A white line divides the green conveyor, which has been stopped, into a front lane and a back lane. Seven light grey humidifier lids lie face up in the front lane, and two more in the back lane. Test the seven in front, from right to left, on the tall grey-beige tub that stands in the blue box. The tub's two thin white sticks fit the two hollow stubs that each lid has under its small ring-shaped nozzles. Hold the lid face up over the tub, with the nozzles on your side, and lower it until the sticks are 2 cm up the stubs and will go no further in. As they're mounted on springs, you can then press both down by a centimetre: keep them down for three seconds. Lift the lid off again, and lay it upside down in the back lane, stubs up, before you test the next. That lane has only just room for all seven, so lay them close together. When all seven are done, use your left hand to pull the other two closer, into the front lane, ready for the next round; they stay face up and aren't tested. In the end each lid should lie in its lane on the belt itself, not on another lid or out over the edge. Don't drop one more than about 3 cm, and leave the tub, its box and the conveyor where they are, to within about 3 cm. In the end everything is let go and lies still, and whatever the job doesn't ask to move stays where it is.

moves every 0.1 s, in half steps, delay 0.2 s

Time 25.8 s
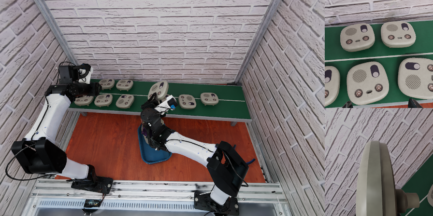C553 R494636379511501599568573492025 L408646397512565575599499486052

R571572633460478370490
R586564623461476378490
R596558615461474384490
R607560604462472390490
R611562597461470395490
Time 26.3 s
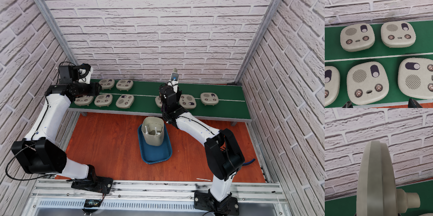C553 R516645406513516598599502487025 L408646397512565575599499486052

R619564585461466399490
R624564576460464404490
R630562563461462410490
R635558555462462414490
R636558541464460419490
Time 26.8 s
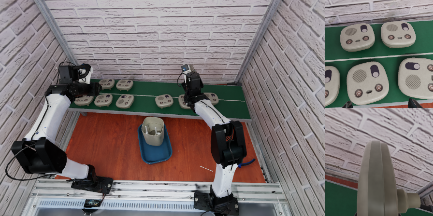C553 R547653422515531594582443505025 L408646397512565575599499486052

R640558534466458423490
R639560521468456429490
R641562516471456432490
R639570504473456437490
R636576496475456441490
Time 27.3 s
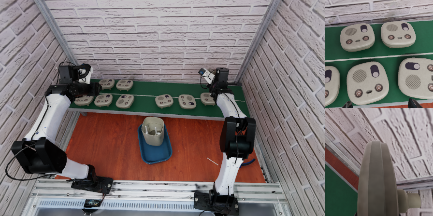C553 R583661427518543588545416531025 L408646397512565575599499486052

R619578492479464452490
R607576493484470463490
R567572502491476476490
R539566513495482487490
R510558520500486494490
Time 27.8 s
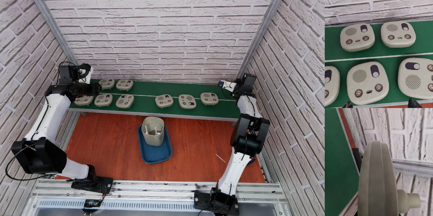C553 R613673423520551584514414549025 L408646397512565575599499486052

R491548527504488499490
R490532525504490500490
R490526523505492502490
R491520521505494502490
R490514519508494503490
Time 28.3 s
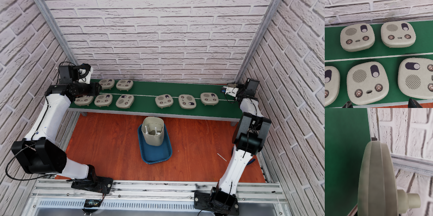C553 R615682423518553583510415553025 L408646397512565575599499486052

R490510519508496503490
R489510517508496503490
R491512514505496502490
R491514514503496503490
R490516513503496503490
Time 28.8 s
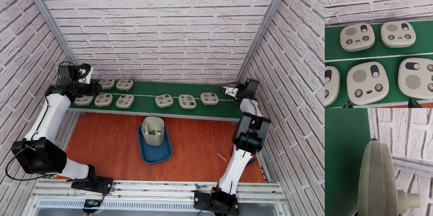C553 R616682424518552584509415551025 L408646397512565575599499486052

R490514508
R491502505
R494496502
R498496501
hold
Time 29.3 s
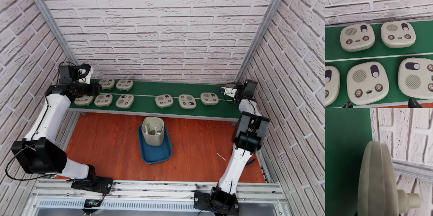C553 R614684426516551585509414550025 L408646397512565575599499486052

hold
hold
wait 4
R501500497498500501520
R501502497498500501520
R501502497498500501515
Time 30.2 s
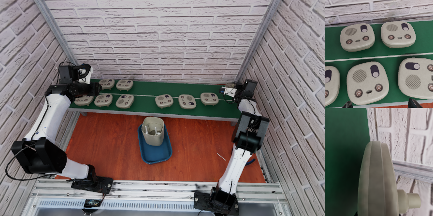C553 R614684426516551585509414550029 L408646397512565575599499486052

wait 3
R500508496496500501500
R499514492493500503500
R499520492490500502500
R500526494488500502500
R500522483492500501500
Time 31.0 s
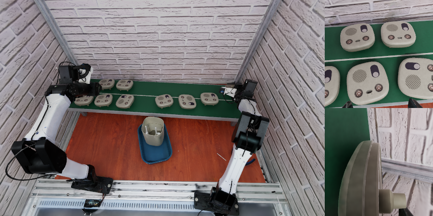C553 R614684426515552584510414551044 L408646397512565575599499486052

R499518475494500500500
R496520457494500500500
R492510445
R491488443
R493476445
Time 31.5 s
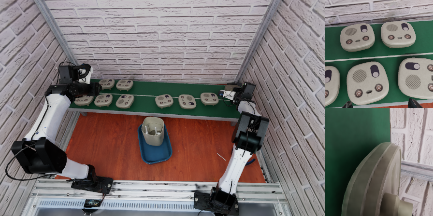C553 R612691421514557581512418556044 L408646397512565575599499486052

R500478457502500495500
R503484469
R505494481
R504506481
R504510483
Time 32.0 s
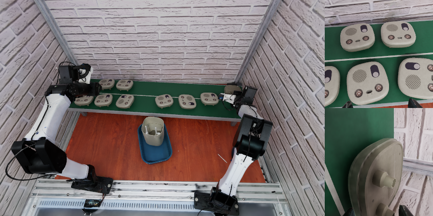C553 R611687415515555583511416554044 L408646397512565575599499486052

R504508483
R505508485
R505508485
R504506488
R501500491
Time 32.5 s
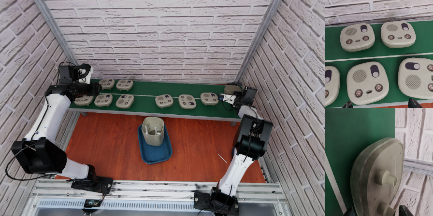C553 R611688414515555582510417554044 L408646397512565575599499486052

R499498496
hold
hold
R499506498
R499506498
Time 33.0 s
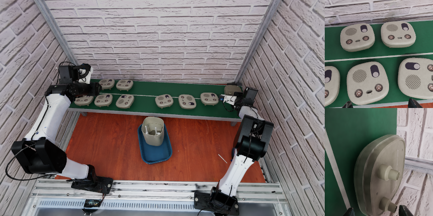C553 R611687413515555582509417554044 L408646397512565575599499486052

R499506498
R499504498
R500504500
R499504498
R499504498
R499504496
R497502493497500503500
R492484484
R487462477501498502500
R463426478513494499500
R443402481523490498500
R404408475532482498500
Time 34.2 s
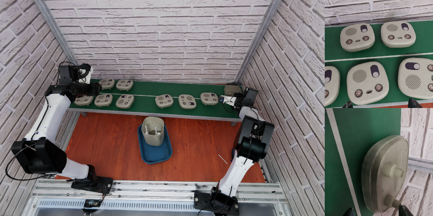C553 R610685409514556581510417556044 L408646397512565575599499486052

R374420474536478499500
R349446464537472503500
R347456459538472504500
R374472457536476503505
R397482461533480502505
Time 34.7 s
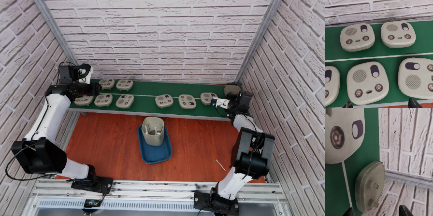C553 R586675398503544590503410544044 L408646397512565575599499486052

R434502479527486502500
R460522490520492503500
R480526504514496503500
R487534511510498503500
R489536515503498503500
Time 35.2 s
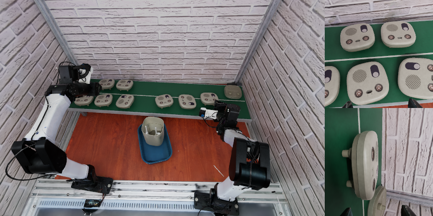C553 R573680390495535593500406535048 L408646397512565575599499486052

R488534513
R489522511
R491516510
R490514508
R490514508
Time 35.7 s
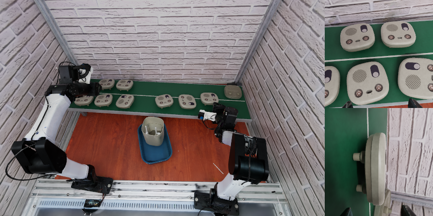C553 R573684391494534594500406534048 L408646397512565575599499486052

R490514506
R490516506
R490516506
R491514505
R497508503
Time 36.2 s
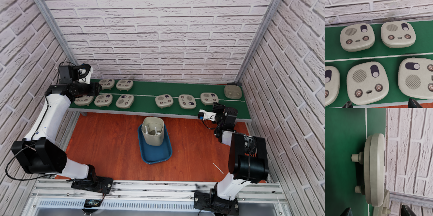C553 R573684391494534594500406534048 L408646397512565575599499486052

hold
hold
hold
hold
hold
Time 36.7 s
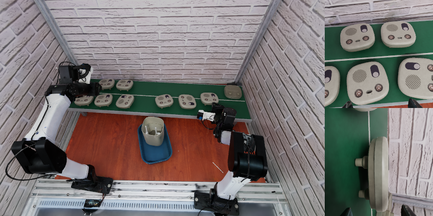C553 R572685392493533594501406533048 L408646397512565575599499486052

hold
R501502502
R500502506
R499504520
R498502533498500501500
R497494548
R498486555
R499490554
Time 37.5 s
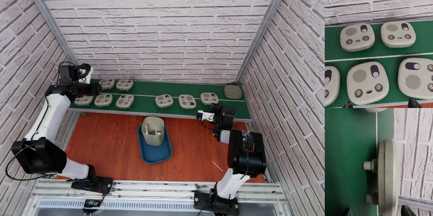C553 R571688394492535593501407536048 L408646397512565575599499486052

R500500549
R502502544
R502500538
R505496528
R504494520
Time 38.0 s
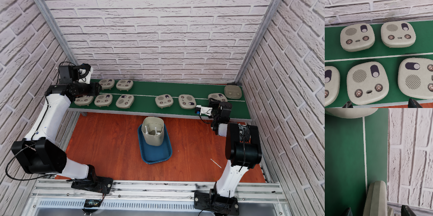C553 R570688404491534594501406534048 L408646397512565575599499486052

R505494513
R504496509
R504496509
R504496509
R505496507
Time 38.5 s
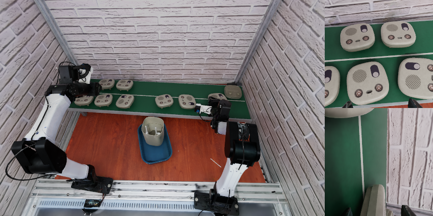C553 R570688405491534594501406534048 L408646397512565575599499486052

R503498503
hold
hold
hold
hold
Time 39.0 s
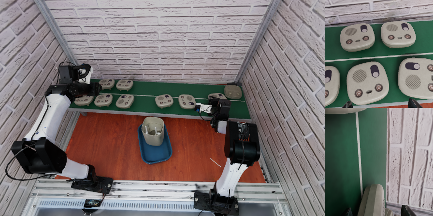C553 R570688406493535593502406535048 L408646397512565575599499486052

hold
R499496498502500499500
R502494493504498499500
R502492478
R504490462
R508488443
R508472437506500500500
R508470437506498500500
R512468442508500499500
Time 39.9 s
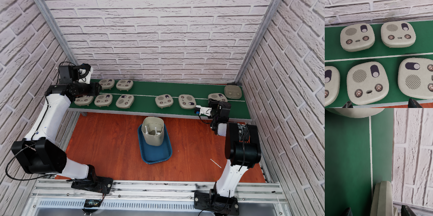C553 R570690400493537593502407537048 L408646397512565575599499486052

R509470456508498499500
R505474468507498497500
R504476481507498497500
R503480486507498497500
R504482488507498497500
